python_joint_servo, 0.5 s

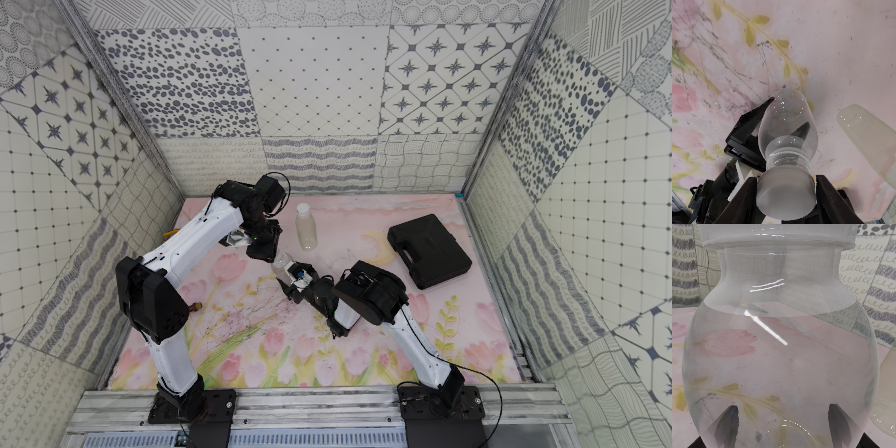R joints 49 137 52 82 3 -9, 354 99 61, 68 73 -5, 73 -67 14, 62. L joints -30 107 105 -79 0 -114, 337 122 193, 11 -8 -99, 99 -7 11, 40. Camera -129 -58 879, 63 0 -77, -1 -100 -1
right.servo_j([0.854, 2.384, 0.911, 1.433, 0.044, -0.152])
right.gripper.move(0.062)
left.servo_j([-0.523, 1.871, 1.836, -1.382, -0.003, -1.997])
left.gripper.move(0.040)

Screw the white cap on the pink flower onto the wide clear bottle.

right.servo_j([0.853, 2.375, 0.888, 1.436, 0.032, -0.151])
right.gripper.move(0.056)
left.servo_j([-0.537, 1.883, 1.859, -1.389, 0.012, -2.009])
left.gripper.move(0.034)
